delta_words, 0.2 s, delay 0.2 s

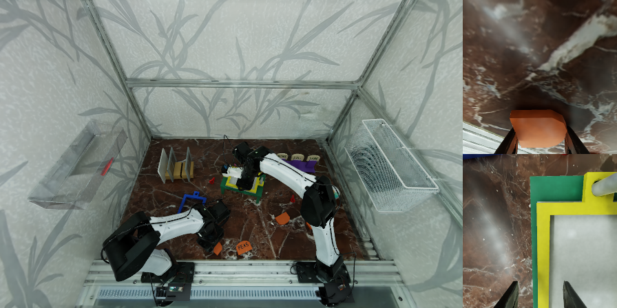R 55 764 447, -22 97 7, 29 0 96, 41. L -64 870 215, 17 97 -17, 63 3 78, 43. Camera 886, 1 77 64, 100 -1 0

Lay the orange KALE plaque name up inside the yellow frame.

R right 8 up 61 near 24 tipnear 18 cw 12 tipleft 13 open 1 L right 24 up 55 away 23 tipaway 13 cw 12 tipright 11 close 43
